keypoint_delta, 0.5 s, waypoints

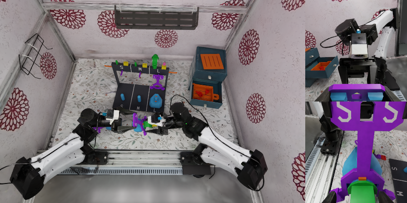R -6 752 273, -92 40 2, -3 -12 99, 54. L -76 676 270, 100 -9 -1, 0 13 -99, 63. Camera 972, 1 88 48, 100 -2 0

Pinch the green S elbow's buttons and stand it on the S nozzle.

R500505502499503505504501513 L501501501499496541499508459
